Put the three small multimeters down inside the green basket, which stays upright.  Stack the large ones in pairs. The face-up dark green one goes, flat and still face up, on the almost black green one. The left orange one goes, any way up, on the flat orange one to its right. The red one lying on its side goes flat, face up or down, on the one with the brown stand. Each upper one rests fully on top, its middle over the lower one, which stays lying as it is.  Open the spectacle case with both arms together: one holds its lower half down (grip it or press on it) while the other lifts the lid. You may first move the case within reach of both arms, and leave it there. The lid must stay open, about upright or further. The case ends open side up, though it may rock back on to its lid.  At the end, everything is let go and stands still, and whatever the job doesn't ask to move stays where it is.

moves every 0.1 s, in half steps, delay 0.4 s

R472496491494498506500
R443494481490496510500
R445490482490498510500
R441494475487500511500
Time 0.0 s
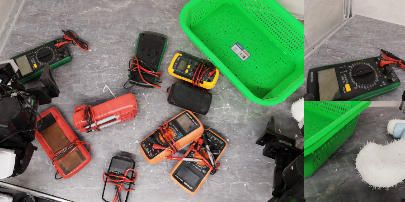C573 R591672286536537586593494464088 L418668322486526595598491517089

R443506467479506513500
R453504472481506511500
R449494474483506511500
R447494472481508511500
R455494476486506509500
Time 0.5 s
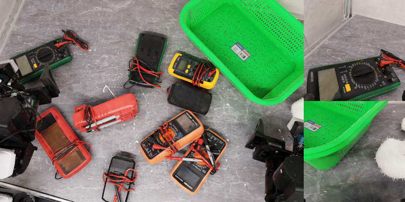C573 R581670284529542586595497469088 L418668322486526595598491517089

R453492474485506511500
R449492468483508511500
R455490474486508509500
R451484474486506509500
R451486470486508509500
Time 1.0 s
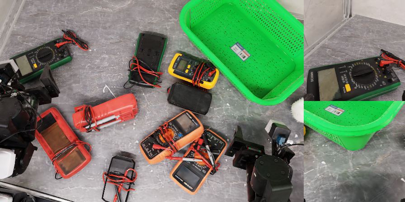C573 R567670280522552583596501473088 L418668322486526595598491517089

R459486474488508507500
R451484474490508508500
R449486470488510507500
R457488474490508506500
R455490474488508503500
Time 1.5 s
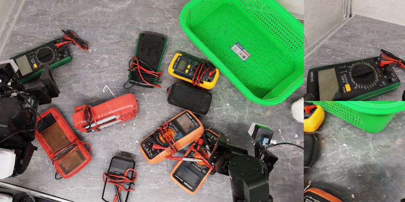C573 R556669276517561577596506474088 L418668322486526595598491517089

R453494472488508501500
R461492476490508500500
R455490474490506500500
R453490472490508500500
R459490476494508498500
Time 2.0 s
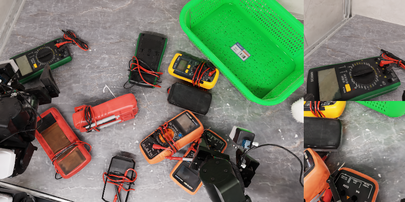C573 R541667271511568572596511475088 L418668322486526595598491517089

R455490476494508498500
R455490474494508496500
R463490480496506496500
R457488478496506494500
R455490476496508492500
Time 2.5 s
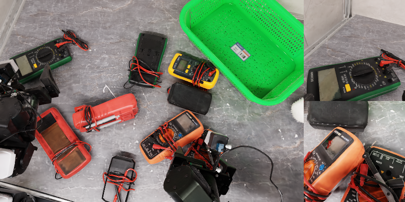C573 R528667266507573567596512477088 L418668322486526595598491517089

R461490480498506492500
R457490478498506490500
R457492476499506488500
R463490480501506488500
R459492476501504488500
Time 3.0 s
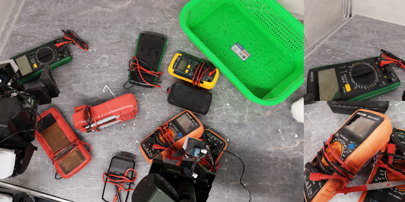C573 R515667261505577564597512477088 L418668322486526595598491517089

R459490476501506486500
R467490481503504486500
R459492478503504486500
R459492476503504484500
R467490483503504484500
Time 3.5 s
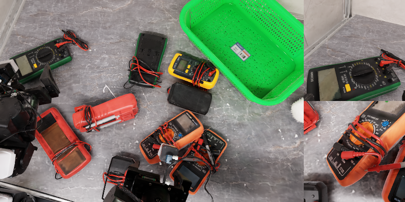C573 R504667258505579561597511478088 L418668322486526595598491517089

R465492480503502484500
R475492481503504484500
R471490483503502484500
R487492487503502484500
R496492490505502484500
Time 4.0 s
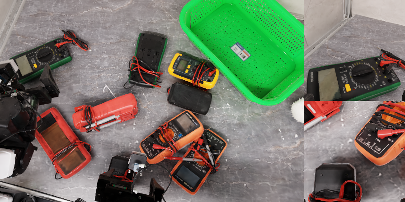C573 R489667253506580560597508479088 L418668322486526595598491517089

R498492492505502484500
R492494490505502484500
R494494492505502484500
R500494494505502484500
R504492494505502486500
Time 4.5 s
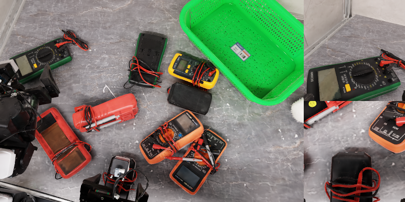C573 R481667250508581558597506478088 L418668322486526595598491517089

R502492494505500486500
R500492494505500486500
R502494496505500486500
R510494496505500486500
R516494499505500486500
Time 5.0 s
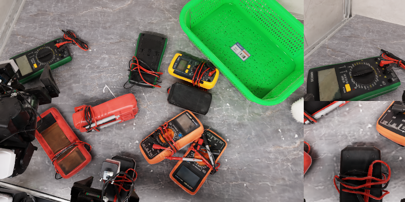C573 R476667248509581558597505478088 L418668322486526595598491517089

R516494499505500486500
R514494499507500488500
R514494499507500488500
R512496501506500490500
R510496502504500492500
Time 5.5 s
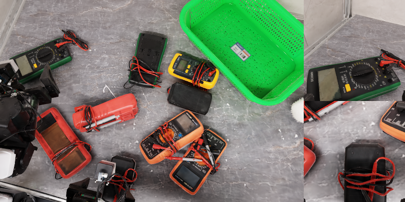C573 R475667247510581557598504478088 L418668322486526595598491517089

R506496504
R504496502
hold
hold
hold
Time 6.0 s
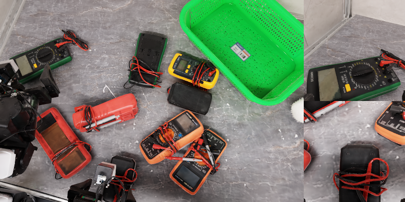C573 R476666247513580559598500478088 L418668322486526595598491517089

hold
R509520520
R520540539498502502500
R522544539
R516550535
R501552522
R496544510
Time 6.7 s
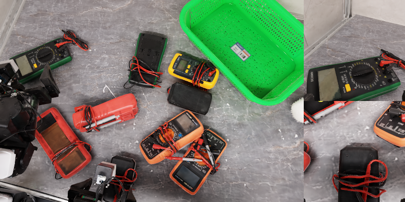C573 R476666247514579560598499478088 L418668322486526595598491517089

R496546506
R494546504
R496550502
R498540502
R500536500
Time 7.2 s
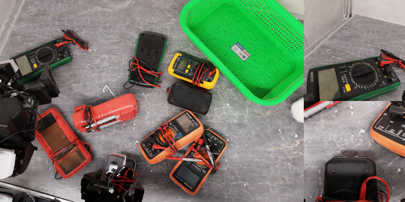C573 R480676253515579560597499477088 L418668322486526595598491517089

R500530500
R502534500
R502534500
R504534498
R504534498
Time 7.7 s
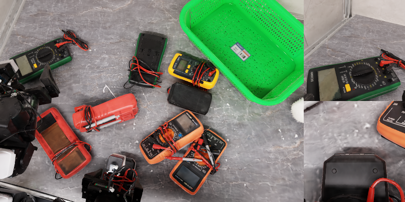C573 R479681253514579560597500477088 L418668322486526595598491517089

R504530498
R504524498
R504518498
R504516498
R506516498
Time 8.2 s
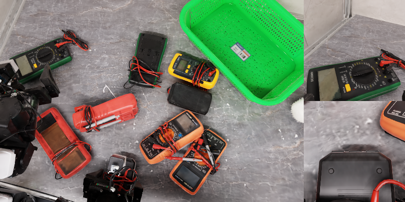C573 R479685253514579560597500477088 L418668322486526595598491517089

R506516498
R504514498
R502510498
R500506500
hold
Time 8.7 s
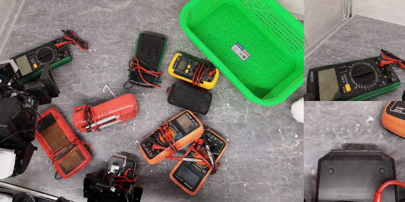C573 R479686253514579560597501477088 L418668322486526595598491517089

hold
hold
hold
hold
R502500500500500498495
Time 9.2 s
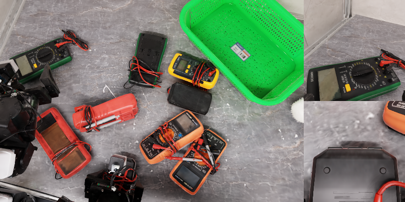C573 R480687253514579559598500478088 L418668322486526595598491517089

R502500500500500498495
R502500500500500498493
R502498500502500500493
R500498500502500500493
R500498500502500500493
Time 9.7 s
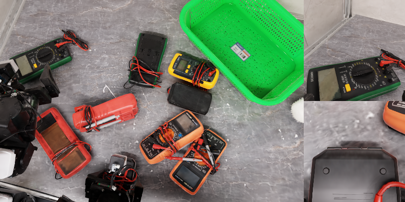C573 R480687253514580559598500478085 L418668322486526595598491517089

R500496500502500500493
R500496500502500500493
R500498500502500500493
R498498500502500500493
R500498500502500500493
